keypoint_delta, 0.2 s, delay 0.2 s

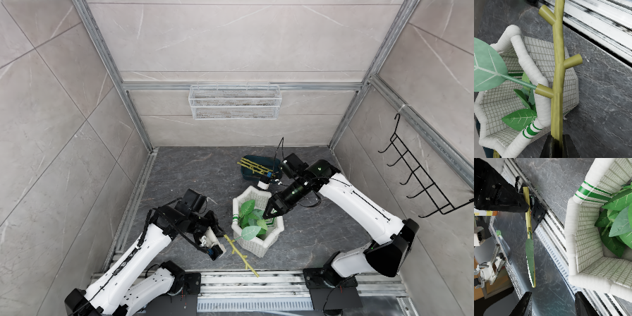R 116 635 290, -64 71 -30, 52 69 51, 37. L -51 703 250, 65 76 4, -64 57 -51, 8. Camera 902, 1 76 65, 100 -1 0

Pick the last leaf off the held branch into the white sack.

R504505482492480489494493485 L500500500506495505495505496
